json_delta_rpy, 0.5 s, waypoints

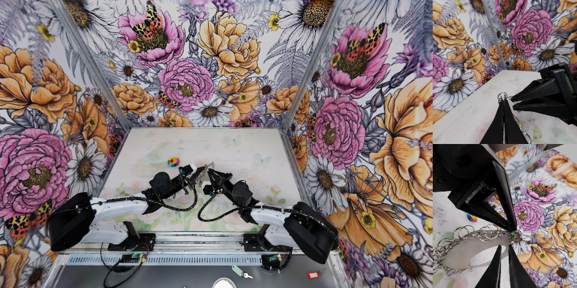R 249 -52 208, 72 70 5, 36 -43 83, 12. L 248 -14 235, 60 -80 1, -77 -58 -26, 2. Camera -149 -83 875, 65 1 -76, 0 -100 0

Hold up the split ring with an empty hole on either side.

{"right": {"position": {"x": 0.8, "y": -1.9, "z": 2.9}, "rotation": {"roll": 1.0, "pitch": -0.2, "yaw": -0.6}}, "left": {"grip": 0.00}}
